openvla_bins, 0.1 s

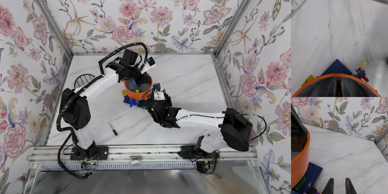R 92 -29 841, 15 -70 70, 95 -10 -30, 17. L 14 -112 870, 66 8 75, 40 80 -44, 7. Camera 903, 0 -50 -87

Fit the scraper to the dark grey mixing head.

128 128 128 128 128 128 49 128 128 129 128 128 128 0
